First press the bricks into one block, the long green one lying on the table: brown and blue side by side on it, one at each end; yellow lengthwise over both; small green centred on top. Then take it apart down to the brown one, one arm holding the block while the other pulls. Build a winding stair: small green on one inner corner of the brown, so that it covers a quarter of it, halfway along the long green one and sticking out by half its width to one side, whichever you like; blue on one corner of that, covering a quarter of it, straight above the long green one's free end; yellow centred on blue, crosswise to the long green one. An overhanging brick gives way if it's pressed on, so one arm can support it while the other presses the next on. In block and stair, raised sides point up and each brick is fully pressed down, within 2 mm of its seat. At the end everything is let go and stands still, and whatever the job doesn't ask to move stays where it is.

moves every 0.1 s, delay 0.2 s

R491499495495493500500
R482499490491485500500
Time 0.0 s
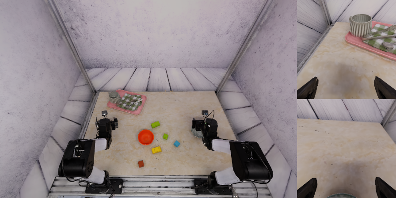C549 R591699376508544589600492495088 L423700375474543587596509525088

R463492490490473500500
R448483494491464501500
R440486496491457500500
R438492493490453499500
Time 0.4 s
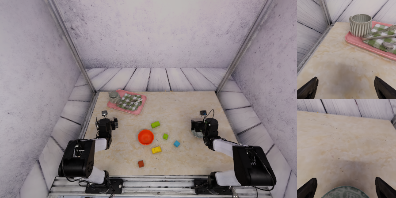C549 R584698374493551586599492513088 L423700375474543587596509525088

R439499489489451498500
R441504487488450497500
R444509484488450496500
R447509482488451496500
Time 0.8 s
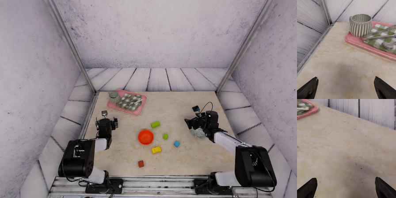C549 R568694376460557571584493553088 L423700375474543587596509525088

R449510480488451495500
R452510479489451494500
R454511477489451494500
R456513474489451493500
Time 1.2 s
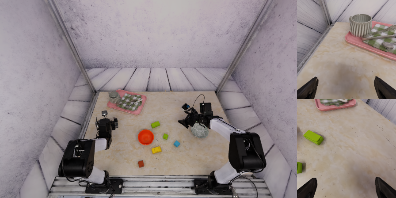C549 R553695377438566542552494585088 L423700375474543587596509525088

R456513472488452493500
R457512471488452492500
R455511472489454492472
R455511474489455492472
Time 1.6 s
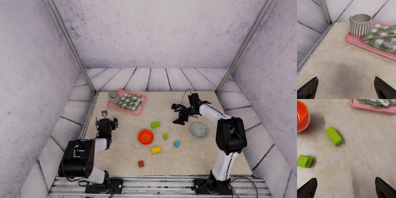C549 R539698378434575509507495600088 L423700375474543587596509525088

R456515479491462493485
R459518485493469493500
R467522487493482495500
R473522491494492497500
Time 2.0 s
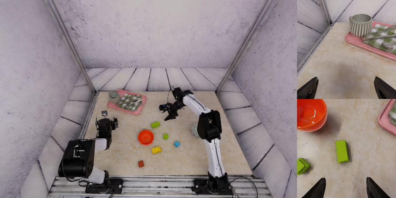C549 R520702381441579485467493594061 L423700375474543587596509525088

R482522488492497498500
R486520491493499498500
R490517493493500498500
R493514492493501498500
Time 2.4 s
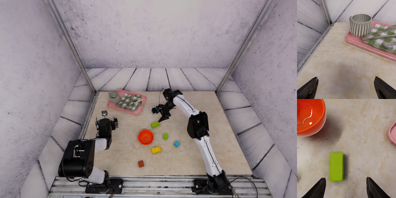C549 R512707381443580480458493591061 L423700375474543587596509525088

R495510491493501498500
R497507490494501499500
R499506491494501499500
R500506490494501499500
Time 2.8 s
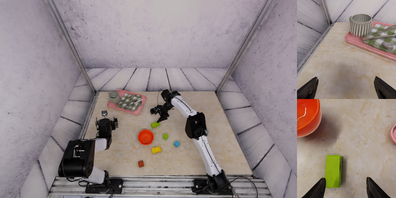C549 R510709381443580480458494591061 L423700375474543587596509525088

R501506489493501498500
R501505489493501498500
R501503490494500499500
R500503491495500499500
